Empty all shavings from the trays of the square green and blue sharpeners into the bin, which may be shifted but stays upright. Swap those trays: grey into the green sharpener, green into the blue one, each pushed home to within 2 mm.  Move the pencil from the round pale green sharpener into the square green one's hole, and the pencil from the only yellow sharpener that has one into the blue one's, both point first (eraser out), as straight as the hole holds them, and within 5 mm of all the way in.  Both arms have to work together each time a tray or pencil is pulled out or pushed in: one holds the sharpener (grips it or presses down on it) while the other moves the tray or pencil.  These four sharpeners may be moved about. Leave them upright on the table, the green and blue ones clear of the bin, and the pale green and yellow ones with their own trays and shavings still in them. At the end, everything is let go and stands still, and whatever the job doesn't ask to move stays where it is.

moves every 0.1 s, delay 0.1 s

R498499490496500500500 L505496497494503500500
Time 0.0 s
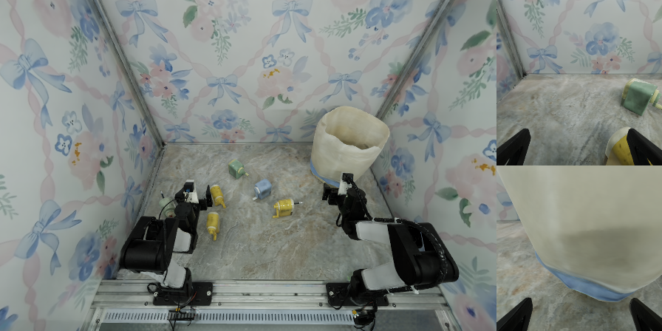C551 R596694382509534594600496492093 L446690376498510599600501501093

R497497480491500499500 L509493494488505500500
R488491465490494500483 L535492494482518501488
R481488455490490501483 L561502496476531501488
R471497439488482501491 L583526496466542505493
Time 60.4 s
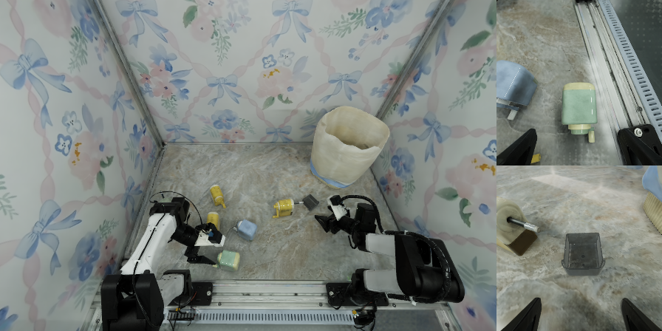C551 R580711358452552570583501556076 L474691310571569484478499402080

R492504526505503499500 L516531512510496500500
R491508527504503499500 L520535511507496499500
R492508524502503499500 L518533507502496498500
R492509521501503499500 L516530504499496498500
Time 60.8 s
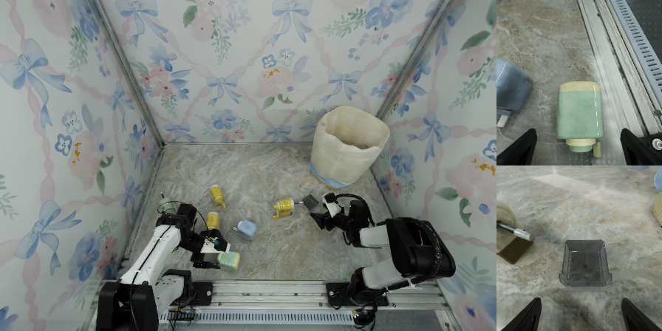C551 R576715364450552569582501558076 L478702308570570487478503402080

R497506515501503499500 L511518504497497499500
R500504509501504500500 L508509502496498499500
R503501505501504500500 L505502504
R503501503501503500500 L504500503
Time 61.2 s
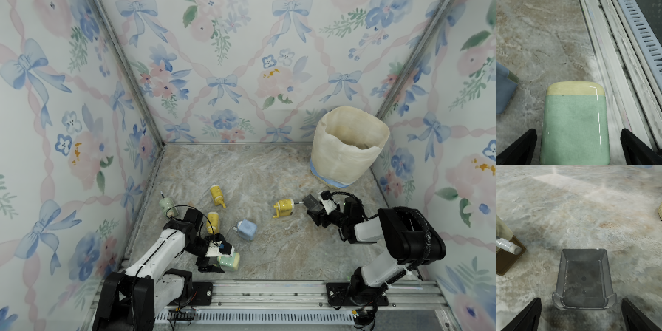C551 R574716367451552570582500558076 L479707308570570486480500402080

R502502502 L504500502
R502503501 L504500502
R502503501 L504500502500500499492
R501503500 L504500501500500499492
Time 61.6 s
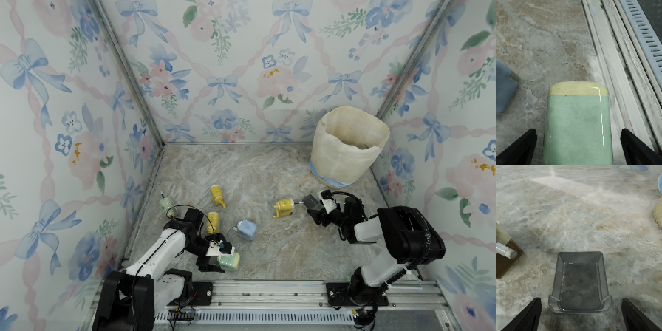C551 R575715368452551571583500556076 L480707308570570486481499402079

R500502499 L503500501500500499489
R500502498 L502500500500500499493
R500502498 L502500500500500499470
R500502498 L501501500499500499473
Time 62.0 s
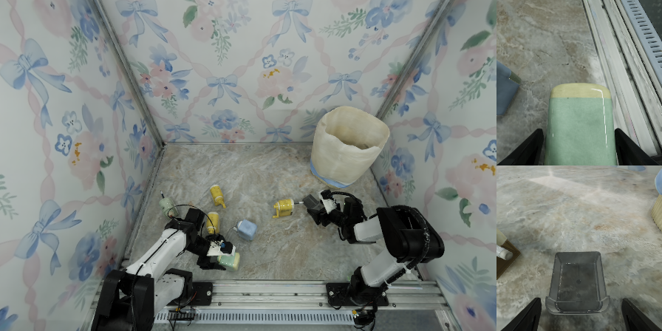C551 R575715368453551572583499555076 L480708308570570486481500402060

R500502498 L501501500500500499486
R500502498 L501500500500500499487
R500502498 L500501500500500500487
R500502498
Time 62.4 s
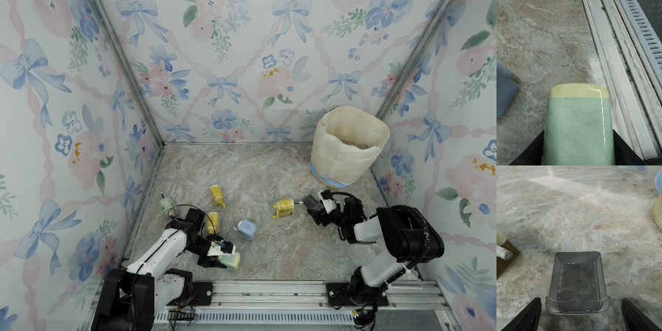C551 R575716368453551572583499555076 L481708308570570486481499402054

hold
hold
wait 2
R500500500500500500463
R500500500500500500463
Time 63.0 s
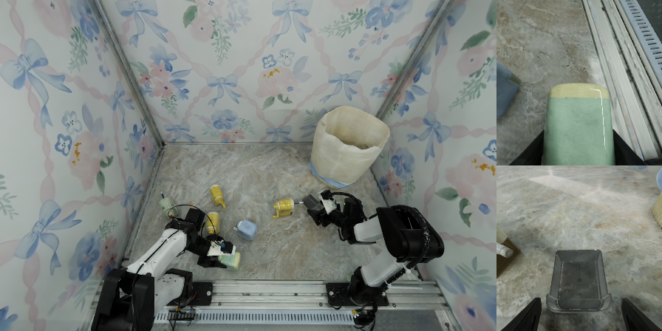C551 R575716368453551571583500555067 L481708308570570486481499402054

R500501500500500500481
R500501499500500500486
R501501488492500498486
R502502477484499497486
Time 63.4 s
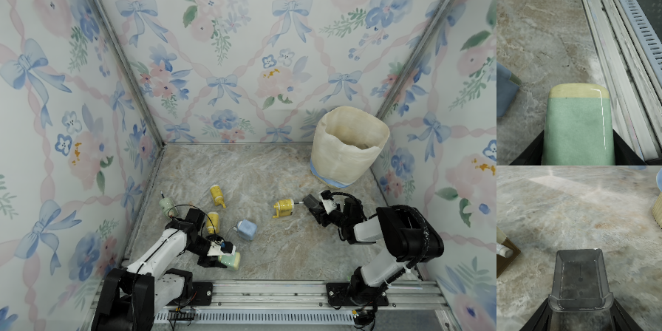C551 R575716368453551571583500555053 L481708308571569486481499402054

R511498466478499494490
R519494461476498491490
R510489459482495490490
R497488454487491491490
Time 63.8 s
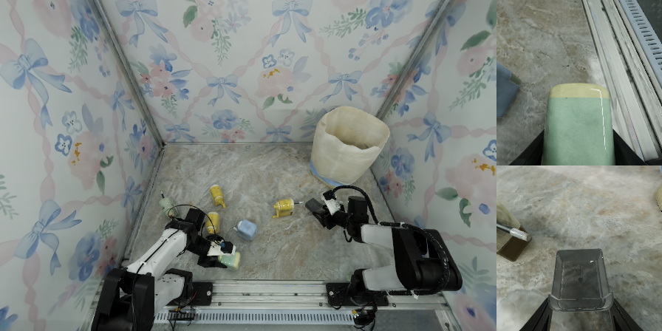C551 R579711360456564563583502555053 L481708308571569486481499402054

R472494446492486493490
R457497444497483496490
R449502441498483497490
R450504443498485498490
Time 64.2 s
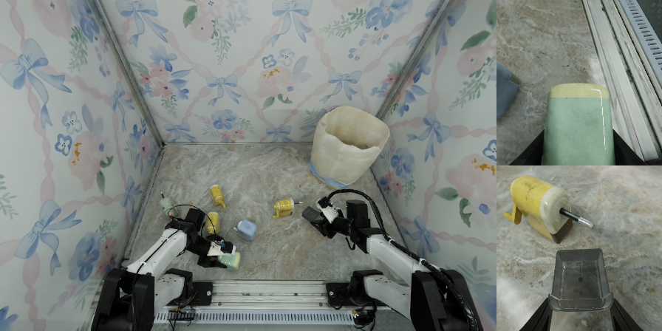C551 R568707346449567554572499569053 L481708308571569486481499402054

R447497451502487501490
R444491458505488505490
R437486463507488511490
R430478469510488516490
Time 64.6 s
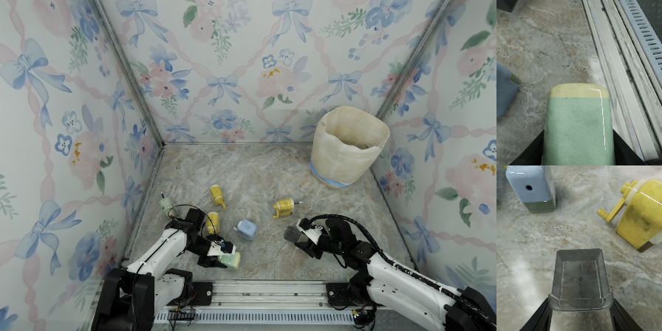C551 R547708326436565540551498586053 L481708308571569486481499402054

R424477471510488520490
R422478471509487522490
R430483476507489521490
R436484479506490520490
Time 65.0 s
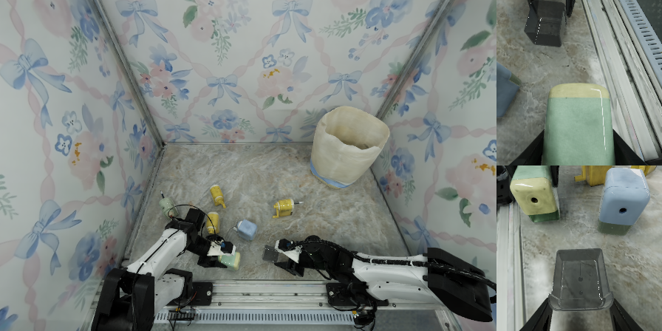C551 R525711310424560524529499596053 L481708308571569486481499402054

R449480489506494518490
R458480495505496515490
R468482502504500513490
R474487503503501510490
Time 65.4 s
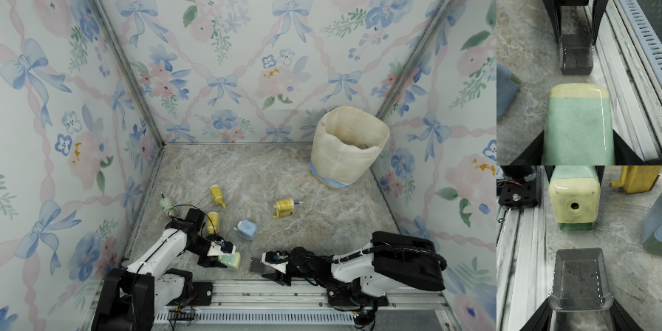C551 R514715303418555517520499598053 L481708308571569486481499402054

R479493503502502507490
R481496504501502505490
R486496504501502504490
R491495504501502503490
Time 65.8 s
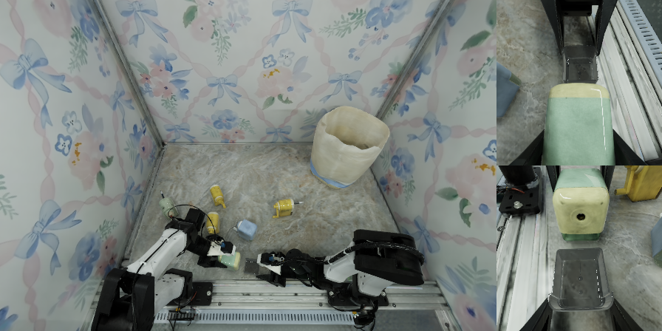C551 R509716303416552517519499598053 L481708308571569486481499402054

R495496503
R496496503
R496496503
R496496503
R496496503
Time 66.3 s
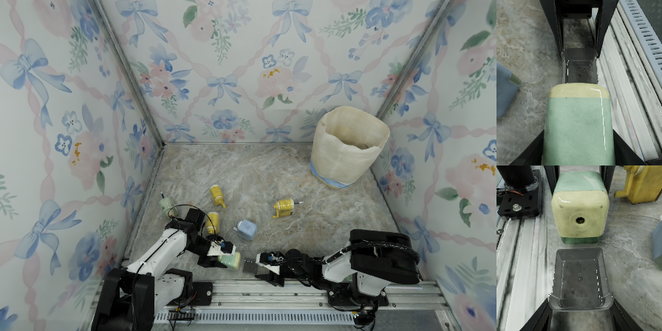C551 R508716303416551518520499598053 L481708308571569486481499402054

R496496503
R496496502
R497496501
R498497500
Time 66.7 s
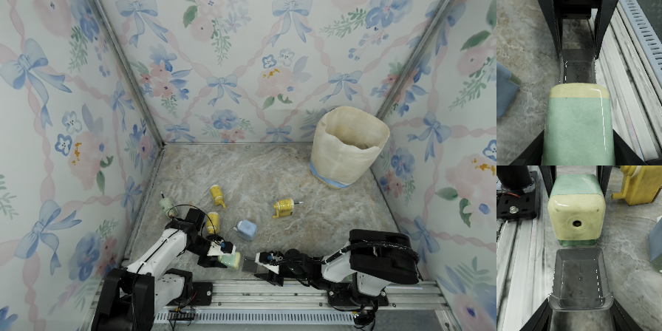C551 R508716304416551519521498598053 L481708308571569486481499402054

R499498499
hold
R499500499
hold
R498502500
R496502500500499500490
R495502500
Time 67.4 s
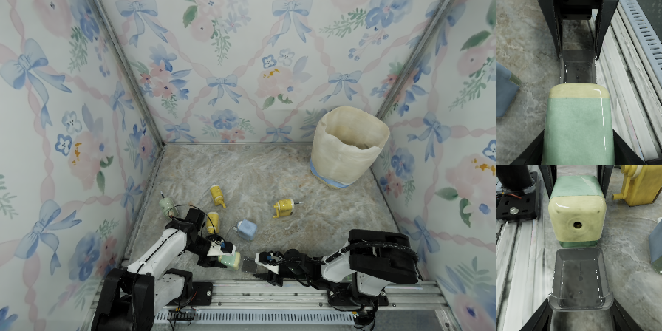C551 R507716304416551519521499598053 L481708308571569486481499402054

R494501500
R493501500
R492501500
R492500500
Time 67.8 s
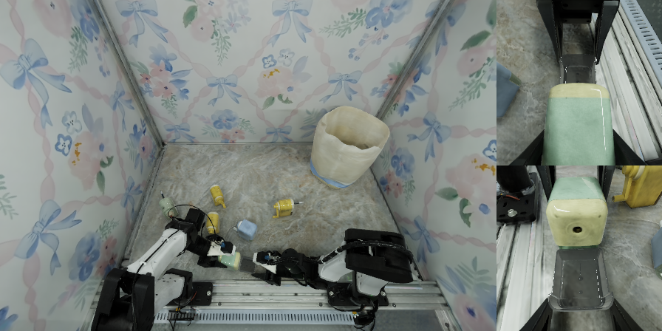C551 R505716304416550519521499598053 L481708308571569486481499402054

R493499500500499501490
R495498499
R495497499
R496497499
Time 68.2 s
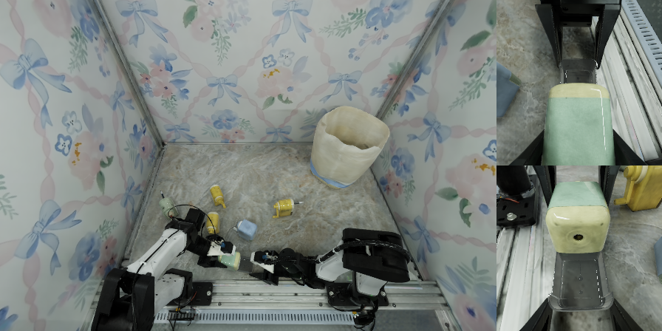C551 R503716304415550519521499598053 L481708308571569486481499402054

R495497499
R496497500
R497497500
R497497500
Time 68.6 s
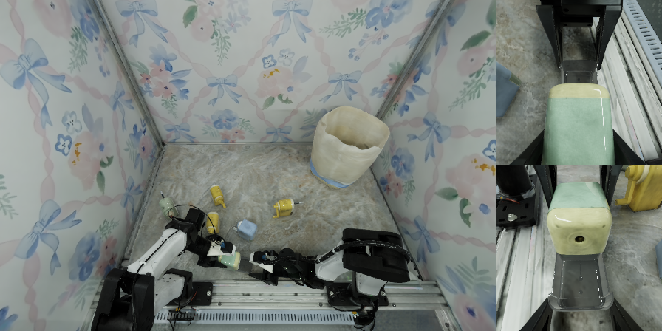C551 R503716304416550518521499598053 L481708308571569486481499402054

R497497500
R497497500
R498497500
R498497500
R498497500
R498498500
R499498500
R499498500
R499498500
R499498500
R499498500
R499498500
R499498500
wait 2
R498498501
R496498502501500502490
R494498502
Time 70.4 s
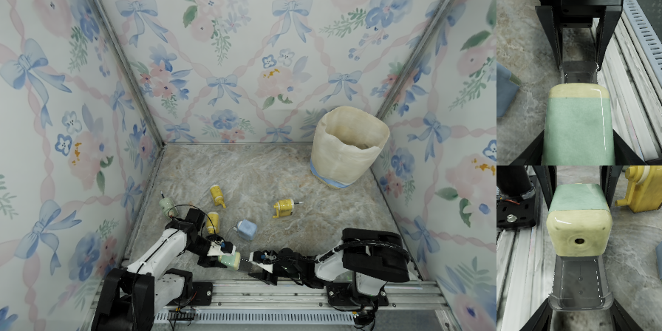C551 R502716304415550518521499598053 L481708308571569486481499402054

R493498502
R493498502
R493499502
R490500503
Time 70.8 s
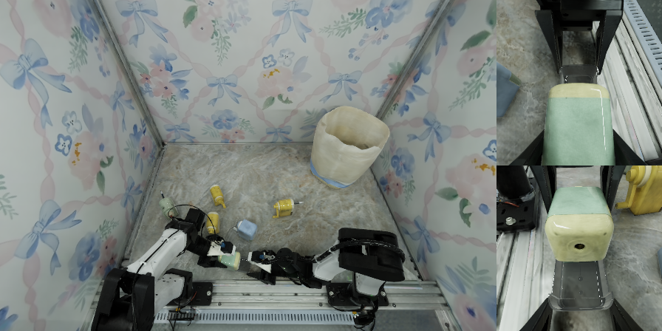C551 R501716305415549518520499598053 L481708308571569486481499402054

R487500503
R485500503
R485501503
R485501503500500501490
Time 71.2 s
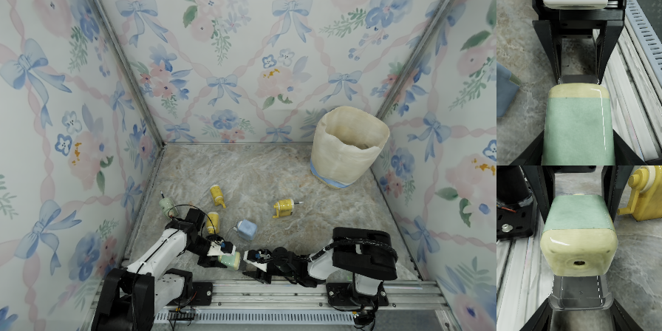C551 R496716305414548518520499598053 L481708308571569486481499402054

R485501503
R487502503
R489502502
R491502502501500500490
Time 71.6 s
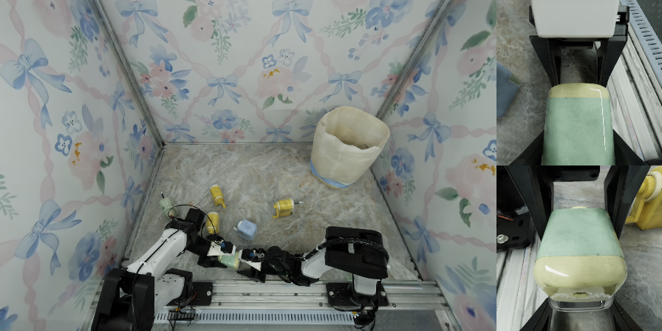C551 R491716306413547518520499598053 L481708308571569486481499402054

R491503502
R493502502
R494502502
R494502502
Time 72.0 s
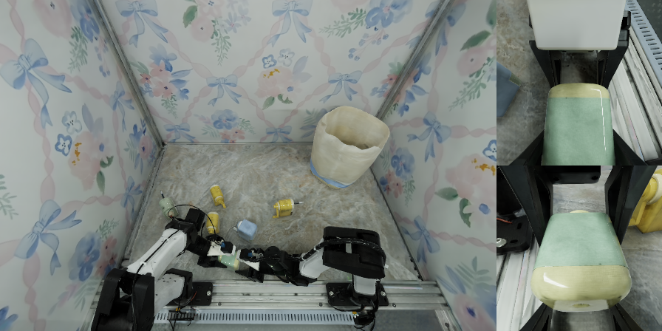C551 R490716307413546519520499598053 L481708308571569486481499402054

R494502502
R494502502
R494502502
R494502502
R494502502
R494502502
R494502502
R494502502
R494502502
R494502502
R494502502500500499523
R494502502500500499523
R496503501500500499517 L500500500500500500528
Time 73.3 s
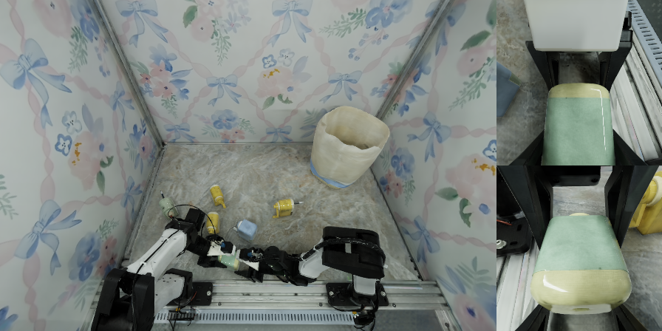C551 R488714307412544519520499598067 L481708308571569486481499402054

R506512498499500495500 L500499500500500500528
R525515494498500491500 L502490502507501496519
R539512491497500489500 L505477506515502491500
R550501496497502487460 L506468509523502488500
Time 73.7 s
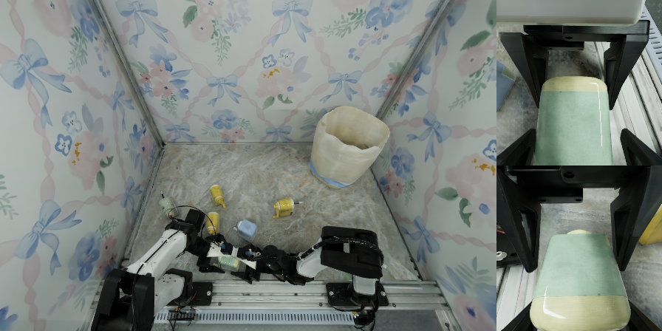C551 R489715307413545519520499598075 L480708308568572487481501402080

R549483503497504488460 L507464508525501487500
R541460523498511492473 L507462508526501487500
R540452540498516492494 L508462506526501488500
R542464559498522494500 L506463507525500490500
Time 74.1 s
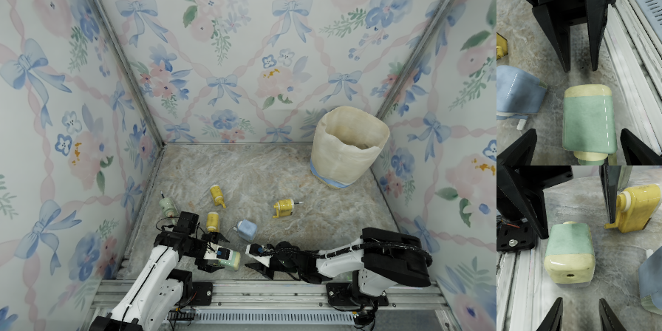C551 R500703309415548523525499597032 L480700311573568507481530406080

R543475573498527495500 L505465507523498492500
R546499575497528494500 L498472511514491493500
R546511572496528493500 L490478516506483494500
R536511555496522495500 L478484525498471495500
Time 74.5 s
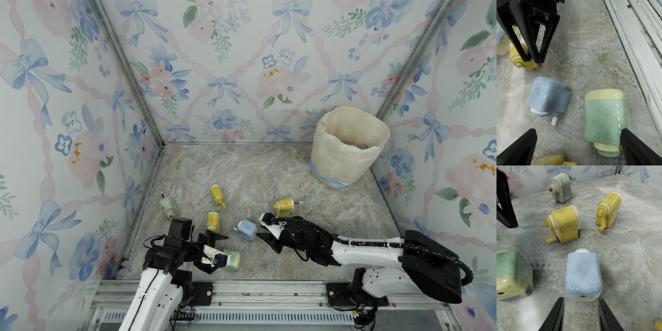C551 R514694336427549548554498584031 L478692313574562526489550414080

R526509541497517497500 L469486530494462494500
R515506522497510498500 L460485537493453493500
R508502510498505499500 L453482543493447491500
R504498505499503500500 L449480546495444490500
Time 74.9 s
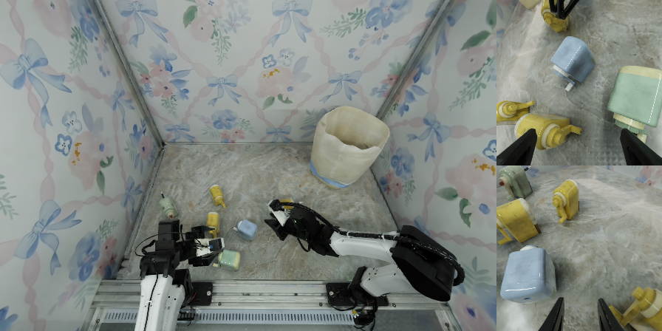C551 R520697345435552555563498577031 L468693321561564547525541412080

R504497505 L445477550497441489500
R504498504 L443476551500440488500
R504498504 L440475552501438487500
R503498503 L439474551504437486500
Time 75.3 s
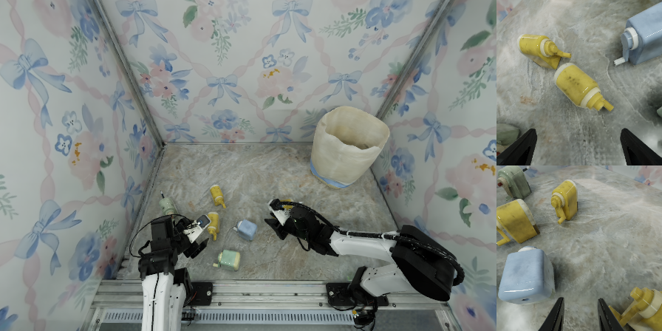C551 R520697345435552556564498577031 L453694331532569565572528436080

R503499502 L439472551506437486500
R502498501 L440467550510437486500
R501498500 L442464551513438487500
R500498500 L444465550515440488500
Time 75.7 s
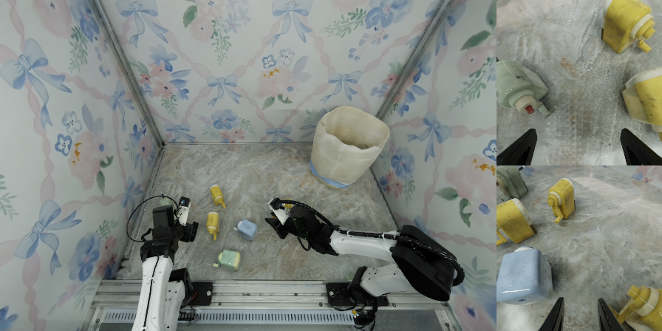C551 R521697346436553556565498576031 L437696340497575566598515487080

R500497500 L447466549516442489500
R499496500 L458467544516454492500
R499497500 L470469539515466494500
R499498500 L482469529516479497500
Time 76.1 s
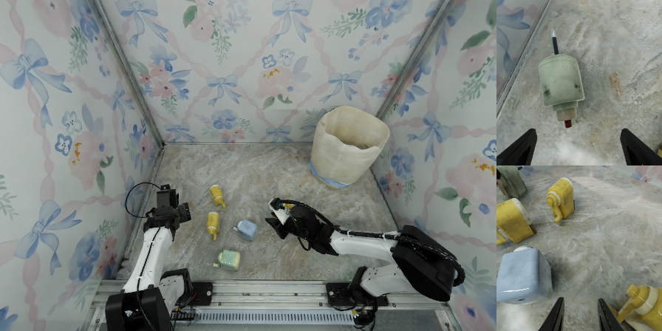C551 R521697346436553556565498576031 L423696350469578555591507541080

L489471523515488498500
L494474519513494499500
L496475518512497500500
L497475518512498500500
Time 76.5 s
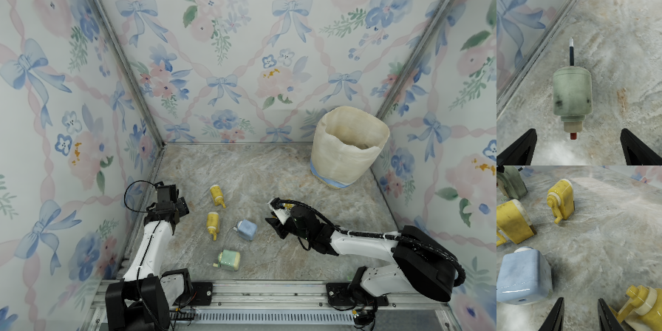C551 R521697346436553556565498576031 L422695352466577554587505548080

L497475518512498501500
L497478516510498501500
L498484511507499501500
L500492505504500500500
